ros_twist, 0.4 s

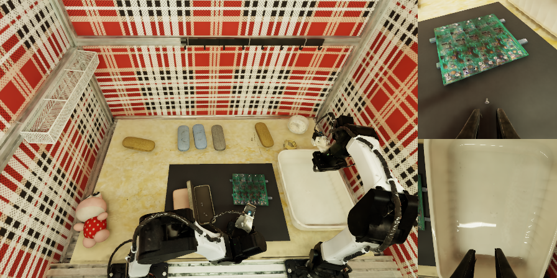R 314 -361 174, 16 2 -99, 9 -100 0, 20. L 173 -82 34, 77 -37 -53, -44 -90 -2, 19. Camera -128 80 895, 64 -3 -77, -2 -100 1

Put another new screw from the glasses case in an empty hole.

right_twist: {linear: {x: 0.000, y: 0.000, z: 0.000}, angular: {x: 0.00, y: 0.00, z: 0.00}}
right_gripper: {position: 0.020}
left_twist: {linear: {x: 0.000, y: 0.000, z: -0.001}, angular: {x: 0.00, y: -0.01, z: -0.01}}
left_gripper: {position: 0.020}
